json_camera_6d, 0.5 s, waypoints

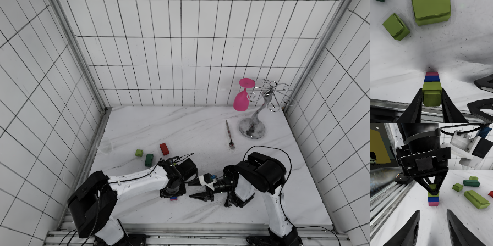R 30 294 843, -99 15 1, -11 -75 65, 50. L -52 297 835, -3 51 86, 99 -12 11, 30. Camera 893, 0 -64 -76
{"right": {"position": [0.030, 0.294, 0.843], "rotation": [-0.104, -0.644, -0.758, -0.110, -0.750, 0.652], "gripper": 0.050}, "left": {"position": [-0.052, 0.297, 0.835], "rotation": [-0.155, -0.849, 0.504, 0.987, -0.117, 0.107], "gripper": 0.030}}

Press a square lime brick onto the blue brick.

{"right": {"position": [0.030, 0.294, 0.843], "rotation": [-0.103, -0.643, -0.759, -0.110, -0.751, 0.651], "gripper": 0.050}, "left": {"position": [-0.054, 0.303, 0.839], "rotation": [-0.156, -0.848, 0.507, 0.987, -0.119, 0.105], "gripper": 0.027}}
